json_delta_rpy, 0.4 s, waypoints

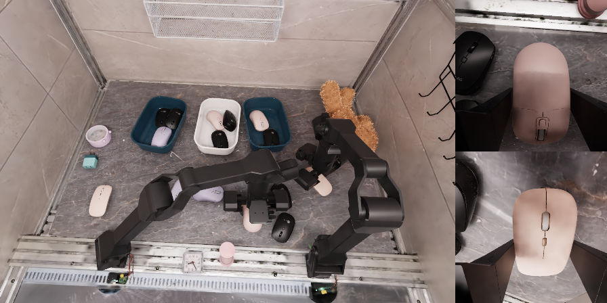R 258 -322 65, -14 -11 -98, 61 -79 0, 51. L 135 -105 67, -21 -1 -98, -6 100 0, 54. Camera -111 -24 821, 52 1 -85, 4 -100 2

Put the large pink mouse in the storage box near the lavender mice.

{"right": {"rotation": {"roll": 0.0, "pitch": 0.1, "yaw": 0.0}, "grip": 0.46}, "left": {"position": {"x": 0.2, "y": -0.5, "z": 26.4}, "rotation": {"roll": -0.2, "pitch": -0.1, "yaw": 0.0}, "grip": 0.47}}
